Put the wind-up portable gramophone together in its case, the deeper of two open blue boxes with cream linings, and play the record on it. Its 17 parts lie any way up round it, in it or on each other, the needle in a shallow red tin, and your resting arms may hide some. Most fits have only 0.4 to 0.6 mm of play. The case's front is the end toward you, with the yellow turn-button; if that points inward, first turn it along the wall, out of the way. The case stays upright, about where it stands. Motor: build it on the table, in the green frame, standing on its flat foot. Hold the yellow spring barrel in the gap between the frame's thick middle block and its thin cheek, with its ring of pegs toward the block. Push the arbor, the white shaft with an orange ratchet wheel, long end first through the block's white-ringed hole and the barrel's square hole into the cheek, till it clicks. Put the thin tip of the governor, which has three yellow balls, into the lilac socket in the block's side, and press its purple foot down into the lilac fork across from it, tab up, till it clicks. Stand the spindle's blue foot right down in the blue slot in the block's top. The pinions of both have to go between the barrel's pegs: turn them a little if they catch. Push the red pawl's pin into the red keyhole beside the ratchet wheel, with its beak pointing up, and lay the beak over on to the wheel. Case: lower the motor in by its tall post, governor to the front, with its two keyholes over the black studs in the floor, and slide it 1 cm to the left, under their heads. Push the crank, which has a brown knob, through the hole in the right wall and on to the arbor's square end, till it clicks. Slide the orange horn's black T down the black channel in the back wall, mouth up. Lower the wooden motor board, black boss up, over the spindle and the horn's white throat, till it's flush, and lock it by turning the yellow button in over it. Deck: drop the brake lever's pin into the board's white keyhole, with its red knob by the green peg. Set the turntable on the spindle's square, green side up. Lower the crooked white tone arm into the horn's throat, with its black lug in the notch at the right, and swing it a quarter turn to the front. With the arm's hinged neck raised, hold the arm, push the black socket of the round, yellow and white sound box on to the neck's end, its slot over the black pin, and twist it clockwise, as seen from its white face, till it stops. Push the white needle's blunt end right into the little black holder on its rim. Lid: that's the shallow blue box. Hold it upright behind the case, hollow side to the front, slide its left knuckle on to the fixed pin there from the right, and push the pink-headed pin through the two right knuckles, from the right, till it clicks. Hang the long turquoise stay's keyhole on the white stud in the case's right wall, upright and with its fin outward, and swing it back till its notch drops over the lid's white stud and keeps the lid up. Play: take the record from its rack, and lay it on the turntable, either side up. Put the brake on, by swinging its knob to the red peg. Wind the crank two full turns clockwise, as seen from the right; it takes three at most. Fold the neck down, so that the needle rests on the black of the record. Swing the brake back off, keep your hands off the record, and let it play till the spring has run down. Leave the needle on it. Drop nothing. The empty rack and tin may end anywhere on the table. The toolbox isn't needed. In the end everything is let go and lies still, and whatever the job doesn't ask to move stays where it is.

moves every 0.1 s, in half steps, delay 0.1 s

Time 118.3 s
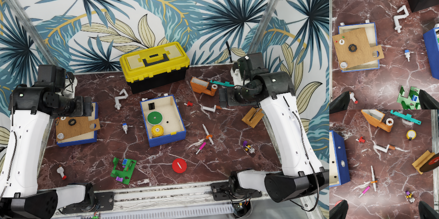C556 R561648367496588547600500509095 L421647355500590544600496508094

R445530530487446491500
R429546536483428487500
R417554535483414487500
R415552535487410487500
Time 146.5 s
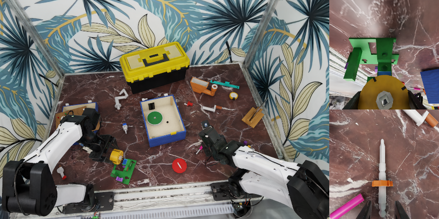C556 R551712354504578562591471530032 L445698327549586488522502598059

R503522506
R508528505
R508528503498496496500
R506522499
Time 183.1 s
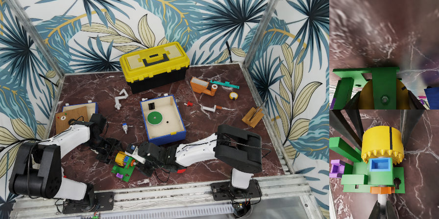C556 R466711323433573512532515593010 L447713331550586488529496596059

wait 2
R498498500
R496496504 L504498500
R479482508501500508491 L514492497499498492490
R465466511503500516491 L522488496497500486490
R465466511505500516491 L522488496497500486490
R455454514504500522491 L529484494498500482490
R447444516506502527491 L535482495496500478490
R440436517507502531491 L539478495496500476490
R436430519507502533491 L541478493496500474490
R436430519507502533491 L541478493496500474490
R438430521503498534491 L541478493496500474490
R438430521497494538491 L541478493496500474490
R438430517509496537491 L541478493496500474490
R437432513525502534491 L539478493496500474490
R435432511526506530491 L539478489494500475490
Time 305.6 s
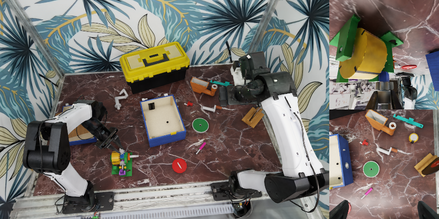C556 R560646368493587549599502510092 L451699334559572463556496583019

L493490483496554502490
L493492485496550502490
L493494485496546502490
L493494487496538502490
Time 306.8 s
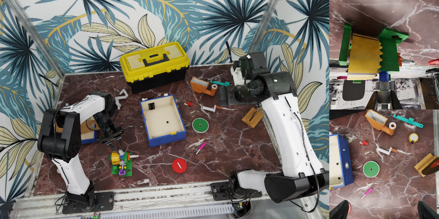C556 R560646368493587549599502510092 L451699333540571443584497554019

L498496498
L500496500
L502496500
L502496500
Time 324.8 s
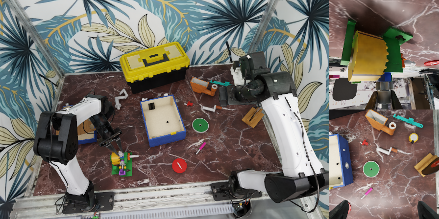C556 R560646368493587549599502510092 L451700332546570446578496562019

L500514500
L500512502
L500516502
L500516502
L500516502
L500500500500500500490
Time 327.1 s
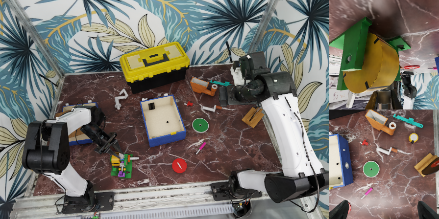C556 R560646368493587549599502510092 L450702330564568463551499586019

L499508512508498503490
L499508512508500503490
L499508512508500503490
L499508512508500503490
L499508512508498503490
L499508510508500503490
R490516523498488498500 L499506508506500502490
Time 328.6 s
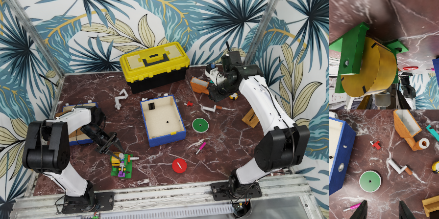C556 R549671389478591536584499554039 L450703331564568464550498587034

R447626584520416504500 L479472506
R450634570522416506500 L462454521508506503500
R451636562525416508500 L451440532519514508500
R460612545523428508500 L449438538537528513500
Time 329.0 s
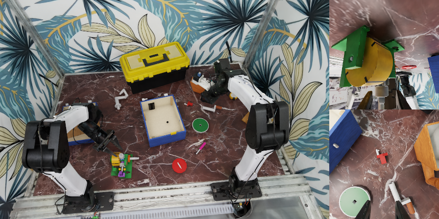C556 R542692400465589529558497581034 L447700334563570466551496586034

R467584533523442508500 L453438538550538520500
R478542522519462508500 L453434536560544525500
R485516513513476507500 L451428540566546530500
R490510505505486506500 L448420544567548534500
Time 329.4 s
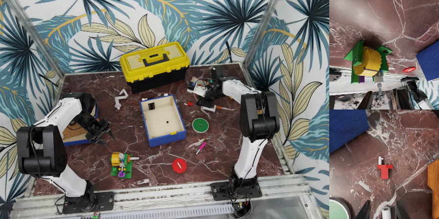C556 R538705404456586526535489593034 L440692342552582476565481574034

R494512498500492506500 L448416546567548536500
R496516496496494506500 L448408544567548540500
R497516494496496506500 L446400542569546544500
R499516494496498504500 L445386538568544548500
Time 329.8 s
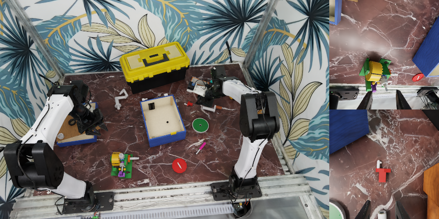C556 R538704405454585527532487594034 L433680350533594497582472549034

R497510494 L445376536570542550500
R498506496 L443364529570538554500
R498504496 L442356521569536558500
R500504498 L449372514558528551500
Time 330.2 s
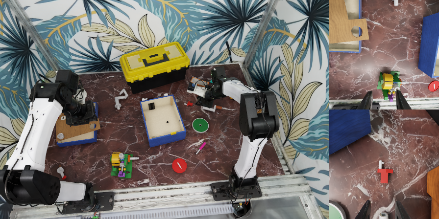C556 R537705404453584526531489594034 L426662354514596523595480524034

L457392508547522542500
L473432508530512529500
L485458509519508518500
L493470509515504509500
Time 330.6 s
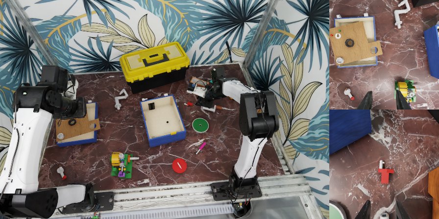C556 R537706404453584526531489594034 L421650354500592540599495512034

L495472510514504505500
L497470510516502505500
L499470510514502503500
L499474510514502503500
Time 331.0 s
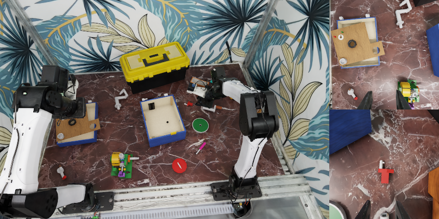C556 R537706404453584526531489594034 L421649354498592540599497510034

L499478508512502501500
L501486506508500501500
L501492506
L501498506
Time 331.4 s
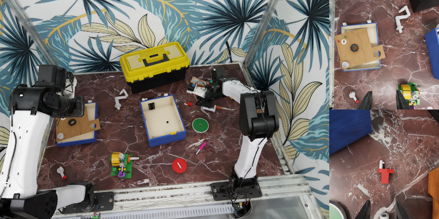C556 R537706404453584526531489594034 L420646354498589545600498509034

hold
hold
hold
L500504500
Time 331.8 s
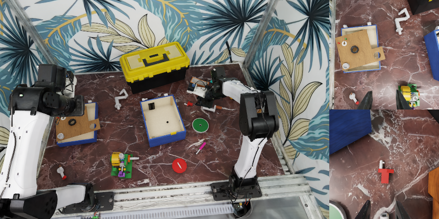C556 R537706404453584526531489594034 L421646355498589546600498509034

L500504500
L500504500
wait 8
R491518507
R483534513498504500500
R479542516
R481528512
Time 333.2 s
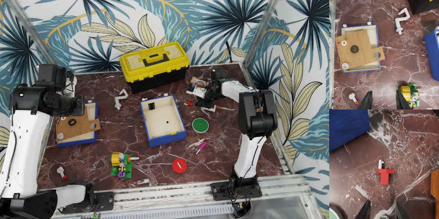C556 R537709405453585525532490594034 L421646355498589546600498510034

R479518512
R481512514506504500500
R483514515
R483516513
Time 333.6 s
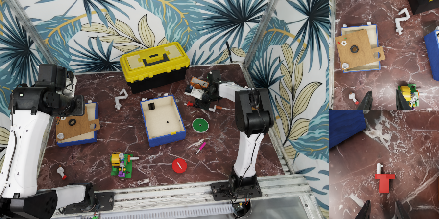C556 R535714406454585525534490594034 L421646355498589546600498510034

R485510511
R487508511
R485508511
R483510511
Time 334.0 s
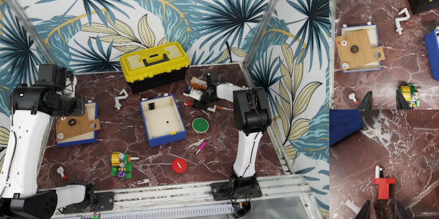C556 R534716407454585526534490593034 L421646355498589546600498510034

R483508509
R485502509
R489496507
R491496507
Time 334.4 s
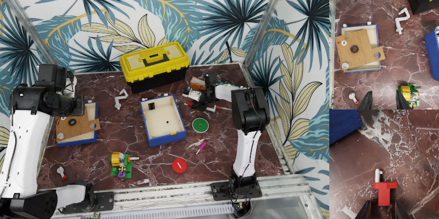C556 R533718407454585526534490593034 L421646355498589546600498510034

R491496507
R492496505
R492496505
R494496505
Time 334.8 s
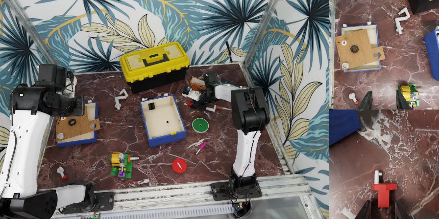C556 R532718408454585526534490593034 L421646355498589546600498510034

R498496504
R500496504
R500496504
R500496504
R500496504
R500496504
R500496502
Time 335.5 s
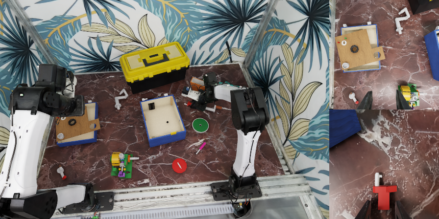C556 R532718408454585527534489593034 L421646355498589546600498510034

hold
hold
hold
R500500500500500500479
R500500500500500500479
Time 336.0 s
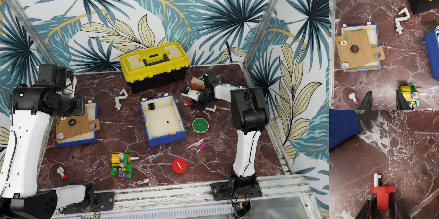C556 R532718408454585527534489593029 L421646355498589546600498510034

R500500500500500500489
hold
hold
hold
R500500500500500500486
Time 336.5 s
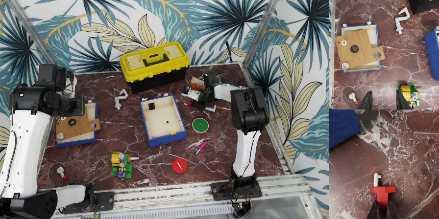C556 R532718408454585527534489593014 L421646355497589545600498510034

R500500500500500500486
R500500500500500500488
R500500500500500500488
R500500500500500500488
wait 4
R500482500 L527516512493506485500
R500464500 L554530527486514473500
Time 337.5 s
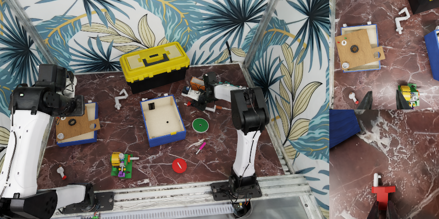C556 R532718408454585527534489593013 L421646355498589545600498510034

R483420493498494504490 L595548540476520452500
R463378485495490510490 L627556547469526435500
R439342465493482517490 L643548544466524423491
R420318443490474523490 L649534541467522417491
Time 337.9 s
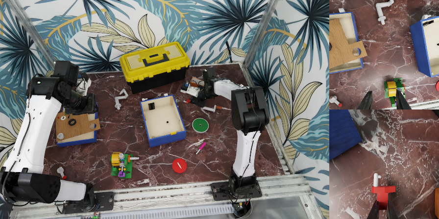C556 R529710410453585525533491594013 L432657361519594528598479503032

R403334408483466533490 L650518535465518415495
R392362381475460536490 L650508529463514413500
R382404354466454541490 L645498522459512412500
R377426343464450545490 L637494519457508412500
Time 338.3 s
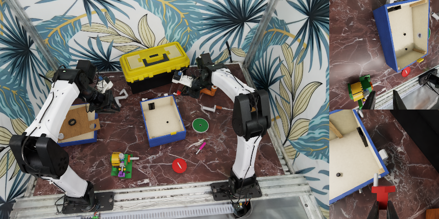C556 R514686401439578514519498598013 L452667366554584504584445505025

R379430335464448549490 L627484519453504414500
R385422334463448553490 L621478520451502414500
R415426358468456546490 L595470518458500426500
R441432385475466540490 L573466514467500439500
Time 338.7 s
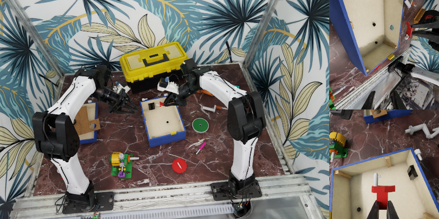C556 R494680380425564484493516598013 L469672370581557485559422521025

R474446426484480529490 L543458510481498458500
R494458453488488519490 L528456506492498471500
R502464470495492514490 L516462503496498480500
R504468474497494510490 L512468503497498486500
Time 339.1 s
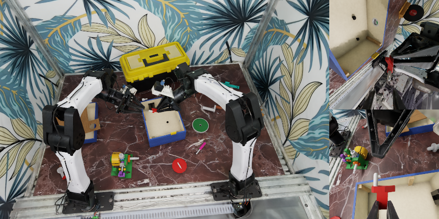C556 R489676371421554472482523596013 L475671371589541480546416530025

R504468478499496510490 L510472503499500488500
R504470478499496510490 L510474503499500490500
R504474480499496508490 L508480501499500492500
R503484486498496506490 L506490497497500494500
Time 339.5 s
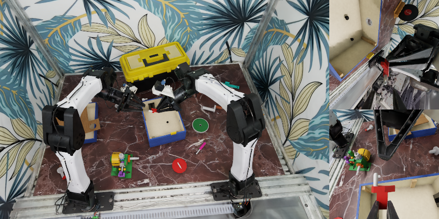C556 R489673370420552471480523595013 L476669372591538481542414530025

R502496494 L502498496
R502504498
R502506502 L498502498
R500506504 L498504498
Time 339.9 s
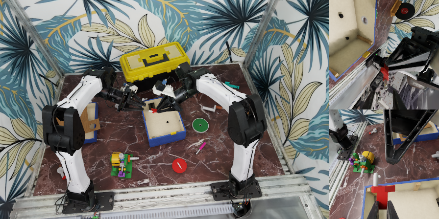C556 R489671368419550469478523595013 L476667371591536481540414531025

R500506504 L498504500
R500506504 L498504500
R500506504 L498504500
R500504504 L500504500
R500504504
R500504504
R500504502
R500504502
R500504502
R500504502
R500504502
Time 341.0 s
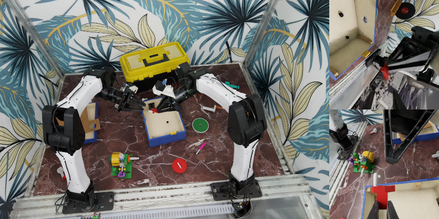C556 R489671368419550469478523595013 L476667371591535480540414531025

hold
hold
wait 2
L514506495
L527510492500498500500
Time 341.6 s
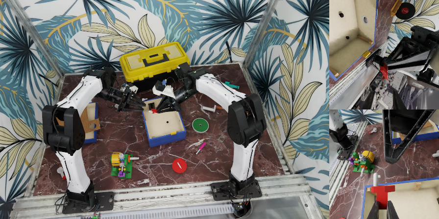C556 R489672368419550469478524595013 L476668371591535481540414531025

L533510489
L527494494506496499500
L522478500512496497500
L516470503514496497500
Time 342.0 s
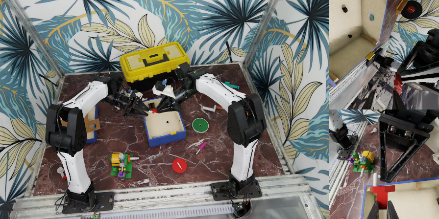C556 R489672368419550469478524595013 L481674369591535478541416537025

L518472501512496497500
L514476499510498499500
L516478497510498499500
R498498504 L518478496510500499500
